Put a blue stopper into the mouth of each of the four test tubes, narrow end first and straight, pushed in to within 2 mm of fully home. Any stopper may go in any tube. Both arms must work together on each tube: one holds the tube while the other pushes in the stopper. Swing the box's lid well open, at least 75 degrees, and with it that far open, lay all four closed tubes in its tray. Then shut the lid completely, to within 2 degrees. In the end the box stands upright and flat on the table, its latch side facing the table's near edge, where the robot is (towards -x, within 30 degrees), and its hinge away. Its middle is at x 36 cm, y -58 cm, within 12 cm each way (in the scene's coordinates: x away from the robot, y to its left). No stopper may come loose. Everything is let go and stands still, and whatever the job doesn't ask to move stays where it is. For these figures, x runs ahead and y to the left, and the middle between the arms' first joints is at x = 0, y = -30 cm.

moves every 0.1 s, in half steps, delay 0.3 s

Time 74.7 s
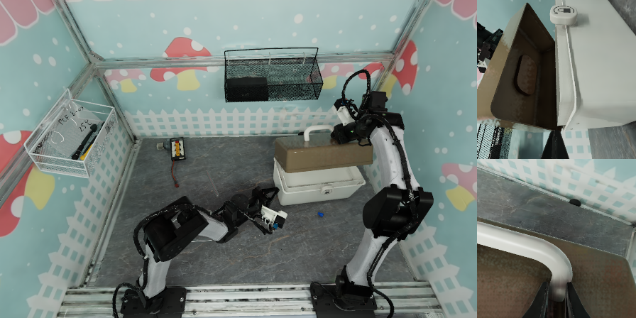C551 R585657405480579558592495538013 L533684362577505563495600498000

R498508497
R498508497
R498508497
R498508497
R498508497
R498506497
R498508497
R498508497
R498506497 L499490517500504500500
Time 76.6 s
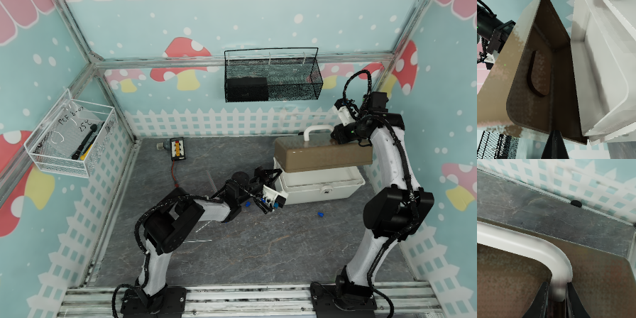C551 R585657405479578559592497538013 L539675375582502557497600500000

R500506496497502499517 L503496508
R501506497498500497514 L498508504
R516506499500498486500 L498504504
R516504499501496483500 L498500504
R516504499501496483500 L498500504
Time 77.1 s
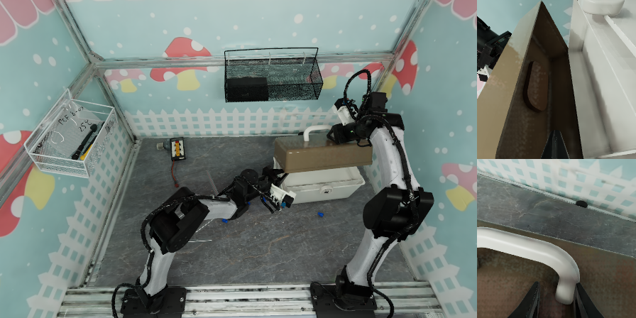C551 R583657405474577558593504536029 L543674375583504555496600499000

R516502502502498484500 L498498504
R517502504501500487500 L498496504
R518484495502500492500 L499494503
R521466484503502493500 L499492503
R525448465505508497500 L499492503
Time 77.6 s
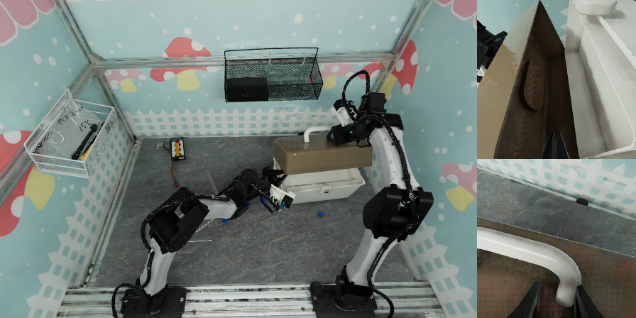C551 R583658404476579557593501538029 L543675375583506555494600497000

R528438447509514499500 L499492503
R531436423516524502500 L499488503
R533440407522532505500 L499484506
R530454436520530506500 L499484506
R531456449523532506500 L498476508
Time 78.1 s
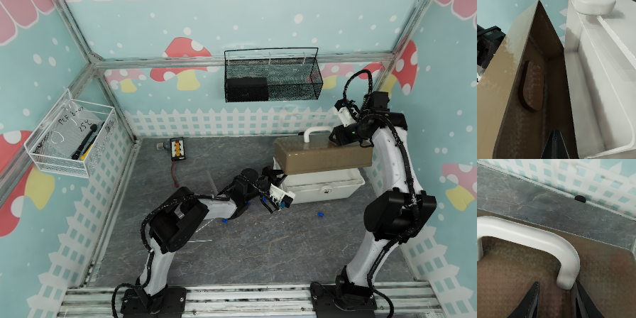C551 R584653397479579557593498537029 L543675375583506555494600497000

R535466454523536506500 L499466513
R532480461519532507500 L498466511505498497500
R525474477515524505500 L497450518506498494500
R522476500512516504500 L496436524507498493500
R519486511508512502500 L494426532507498493500
